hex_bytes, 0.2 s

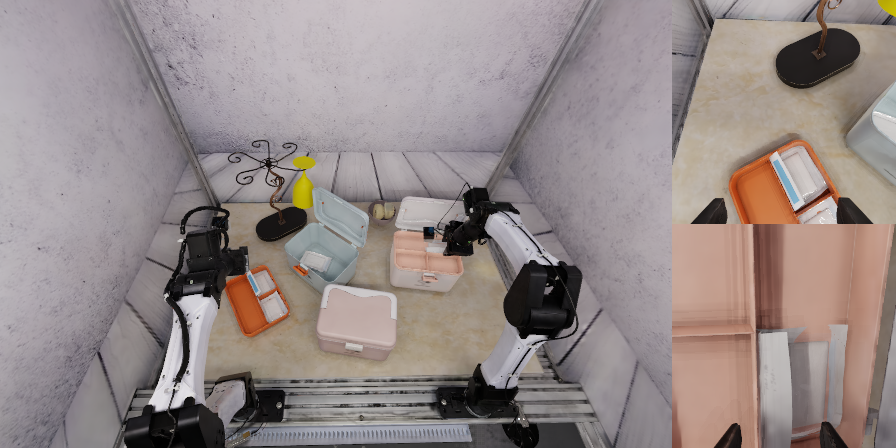R 363 745 540, -18 95 26, 11 -25 96, 46. L -280 655 446, -6 65 75, 100 0 8, 60. Camera 900, 1 76 65, 100 -1 0

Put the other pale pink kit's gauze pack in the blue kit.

7DE7C488A80B7FF80F7CD800800800800800800582
